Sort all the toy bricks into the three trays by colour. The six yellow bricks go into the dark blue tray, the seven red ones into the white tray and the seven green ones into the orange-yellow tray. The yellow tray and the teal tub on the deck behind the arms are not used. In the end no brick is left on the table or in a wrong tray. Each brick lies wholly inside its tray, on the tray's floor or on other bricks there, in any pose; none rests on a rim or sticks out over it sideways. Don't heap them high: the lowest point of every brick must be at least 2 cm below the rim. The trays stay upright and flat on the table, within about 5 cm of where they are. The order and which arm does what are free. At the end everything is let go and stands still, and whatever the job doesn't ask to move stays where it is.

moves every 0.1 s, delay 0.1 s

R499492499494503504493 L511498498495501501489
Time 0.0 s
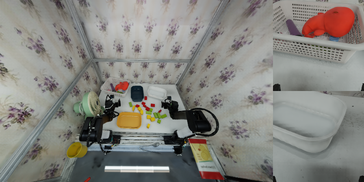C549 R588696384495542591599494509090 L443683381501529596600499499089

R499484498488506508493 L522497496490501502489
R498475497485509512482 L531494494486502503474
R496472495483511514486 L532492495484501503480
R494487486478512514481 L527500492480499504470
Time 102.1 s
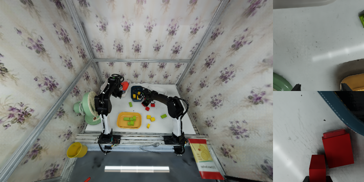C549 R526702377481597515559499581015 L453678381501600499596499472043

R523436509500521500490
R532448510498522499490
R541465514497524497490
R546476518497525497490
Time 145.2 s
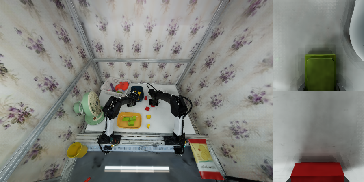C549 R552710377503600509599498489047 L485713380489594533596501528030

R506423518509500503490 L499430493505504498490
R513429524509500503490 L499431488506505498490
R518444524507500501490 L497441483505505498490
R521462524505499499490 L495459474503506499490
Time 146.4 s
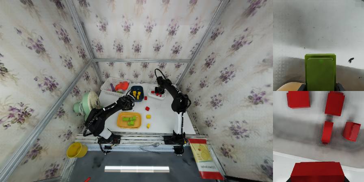C549 R568686407501596526599503487047 L478691354496594535599500513030

R516500536505498500490 L495491467503506499490
R515505536504498500490 L495492466503506499490
R515511533503498500490 L494493465503505499490
R512518530 L494496466502505499490
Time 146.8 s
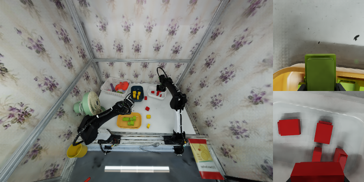C549 R575690421501595531599503487047 L476691342499594535600499504030

R511523527 L493498467502503500490
R506527519 L494509475501502500490
R503529513 L495518482501502500490
R499523508 L496524491
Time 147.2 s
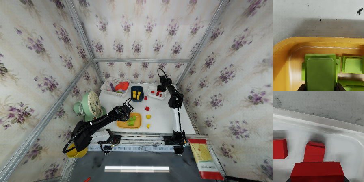C549 R579700425502596528599502488047 L473695333499594533600501499030

R497518508503499501490 L502523499503500499490
R496508509504500501514 L506515505505500497490
R497501510505500501513 L508509508506500497490
R497484508506500501512 L508503507506499497514
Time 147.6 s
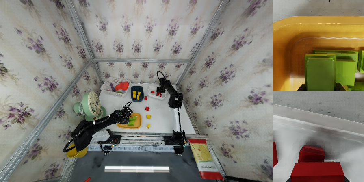C549 R578705425501596529599502488058 L471704331497595531600503499030

R496469504505500501500 L507499507505499497514
R496454502506500501500 L506497506505499497513
R496452503507500501500 L503497505504499498500
R492457494505502501500 L504482504505500498500
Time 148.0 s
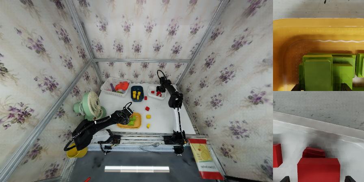C549 R578700427501595531599503488059 L473705331499595532600502498043

R488461483502503501500 L505466504506500497500
R485457479502504502500 L507453505507501496500
R478456472502505502500 L516450503506503497500
R473460467502507502500 L522456497503505499500
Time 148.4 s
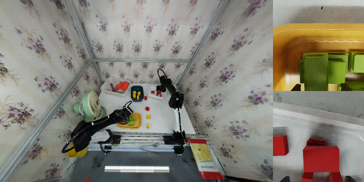C549 R576695422501596529599504486059 L475696332503594535600498497043

R472468463501508502500 L528471491500507501500
R472473463501510502500 L529482489499506502500
R474477466501511502500 L530489489499505501500
R475479468502512502500 L533489490500505500500
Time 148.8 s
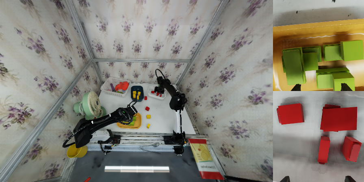C549 R566692409501597523598504481059 L485692328504595532599500486043

R475480469503512502500 L535487492501505499500
R475481468503512501500 L538487492501506498500
R475481469503513501500 L538487492501506497496
R475483470503513502500 L538488491500507497500
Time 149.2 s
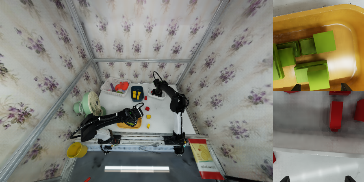C549 R558692397502598518596503473059 L496691325505596529597502477042

R476485469503513502500 L539488490500507497500
R477485468503513501500 L540488489499507497500
R476485468503513501500 L540488488499508497500
R476485468503513501500 L539488488499508497500
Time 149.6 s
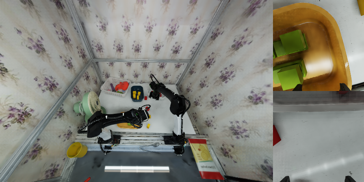C549 R550693386504599515593502464059 L508691321508596526595501468040

R478487466502513501500 L538490487499508498500
R479489466501513501500 L538492487499508499500
R480491465501512500500 L538494487499508499500
R481493467500512499500 L536494487499507499500
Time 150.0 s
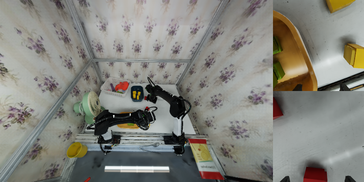C549 R540695375505599511590501456059 L521692317510597523591500459040

R487491476501510499500 L526493490499505499500
R490490480501509499500 L520492492500504499500
R494492481501508499500 L516492494500504499500
R495493481501507499500 L515492494500504499500
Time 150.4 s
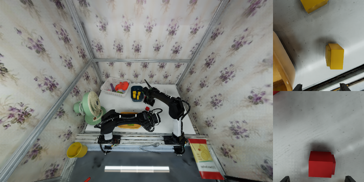C549 R536696369506599509587499450059 L527692315510597521590500456040

R495494481501505499500 L514494494500504499500
R495492485502505499500 L512496495501503499500
R497490489502504500500 L510495496
R499491494503504500500 L509496498
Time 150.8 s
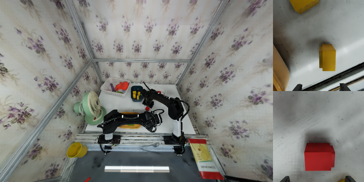C549 R534698365507599507585497448059 L529694314509598520589501454040

R501493496502503500500 L508496500
R501495497502502500500 L508496500501502498500
R500496498503501500500 L508498500
R500498498503501500500 L507500500
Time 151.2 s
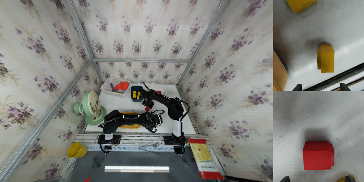C549 R534699365508599506584497447059 L529695314509598519588501453040

R500497499503501500500 L507498500
R500494499503501500500 L506496499502501498500
R499492499503501500500 L505496499
R500492499 L505496499
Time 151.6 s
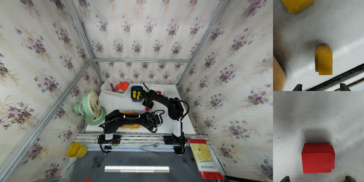C549 R534700365508599507584497447059 L530696314510598519588501452040

R500492499 L504496499
R500492498 L504496499
R500492499 L503495500
R501492499 L503496501
R502493499 L503496501
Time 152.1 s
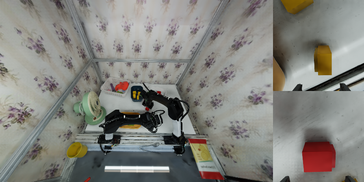C549 R534699364508599508584498446059 L530696314510598519588501452040

R502495500 L503496502
R502498499 L502496502
R501501499 L502497501
R501501498 L501498501
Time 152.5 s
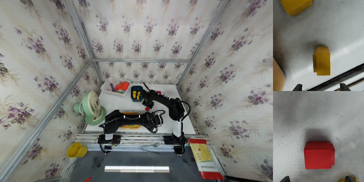C549 R534698365508599510584499446059 L531695314510597520588501452040

hold
hold
hold
hold
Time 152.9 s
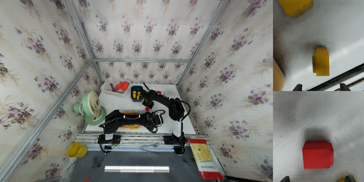C549 R534698364508599509584498446059 L531695314511597521588500452040

hold
R500510501 L500509502
R501517502 L502517504
R500521504 L502523505
R498519507 L500526504
R497518508 L498525504499499502500
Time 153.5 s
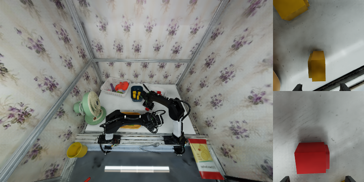C549 R535702363509599508584497446059 L533698315512597521588500452040

R498518508 L497521504
R498518507 L497519504
R498517507 L496518504
R498516506 L495516504
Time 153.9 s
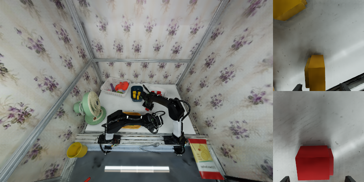C549 R534704364508599510584499446059 L534701315512597521588499452040

R500518505 L495517504
R501520505 L494517504
R501519504 L494516504
R500517504 L493514503
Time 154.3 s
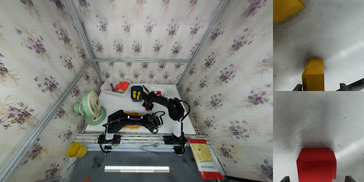C549 R534706364507599510584499446059 L534704315513597521588499453040

R500514504 L493511503
R500513504 L492511502
R500513504 L492511502
R501513504 L492510502
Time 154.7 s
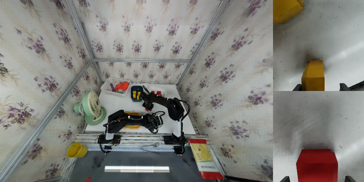C549 R534706364507599510584500446059 L534704316513597521588499453040

R501511503 L493508502
R501505503 L496505500
R500501503 L498503499
hold
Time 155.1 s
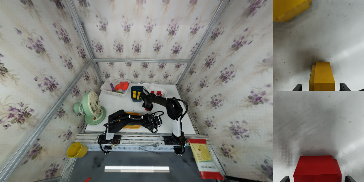C549 R534709365508599509584498446059 L532706316511597521588500453040

hold
hold
hold
R499498500500500501460 L501499499500500499461
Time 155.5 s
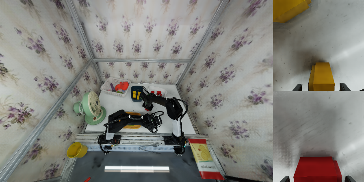C549 R534709365508599509584498446059 L533706316511597521588500453040

R499496501501500501460 L501497499500500499461
R499476502502499502460 L501475501501501498478
R499456503503499503460 L501454503502503496478
R503441511505497504460 L499441513502507496478
